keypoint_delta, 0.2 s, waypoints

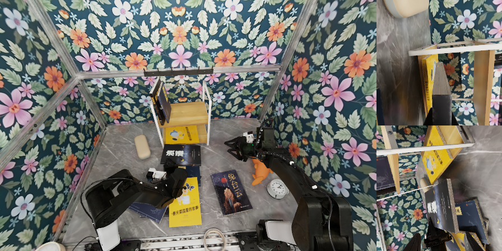R 186 621 461, -69 50 52, 40 86 -30, 44. L -114 708 442, -27 17 95, 5 -98 19, 12. Camera 821, -1 71 70, 100 2 0

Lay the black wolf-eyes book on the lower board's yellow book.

R500500500498496501502504499 L509501505486499495490477502
